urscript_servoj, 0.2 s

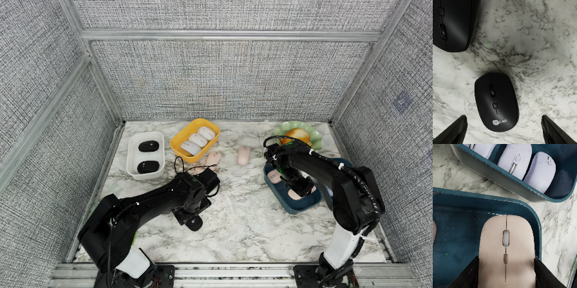R joints 24 105 77 -76 31 85, 286 -271 99, 0 -55 -83, -84 -45 30, 55. L joints -42 87 55 -55 -9 -79, 207 156 65, 13 10 -99, 61 -79 0, 81. Camera -130 69 881, 63 -1 -77, 0 -100 1
servoj([0.4209, 1.8348, 1.3398, -1.3320, 0.5330, 1.4794]) # right
rq_move(104) # right
servoj([-0.7290, 1.5270, 0.9598, -0.9656, -0.1601, -1.3811]) # left
rq_move(33) # left

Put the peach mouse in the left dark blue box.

servoj([0.4177, 1.8205, 1.3231, -1.3617, 0.5381, 1.4981]) # right
rq_move(157) # right
servoj([-0.7341, 1.5125, 0.9506, -0.9835, -0.1611, -1.3966]) # left
rq_move(32) # left
